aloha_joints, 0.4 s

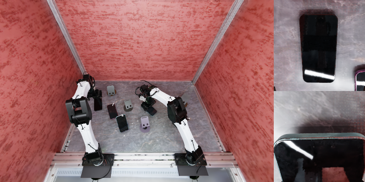R joints 33 140 119 -69 0 -9, 399 -51 25, 1 -2 -100, 67 -74 2, 71. L joints 13 120 104 -63 0 0, 437 406 111, 19 4 -98, 23 -97 0, 94. Camera -118 59 877, 64 -1 -77, 0 -100 1
[0.235, 2.092, 1.813, -1.097, 0.005, -0.004, 0.99, 0.577, 2.438, 2.080, -1.201, 0.003, -0.158, 0.74]

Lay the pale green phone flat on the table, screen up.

[0.235, 2.092, 1.813, -1.097, 0.005, -0.004, 1.00, 0.573, 2.445, 2.049, -1.187, -0.014, -0.172, 0.61]
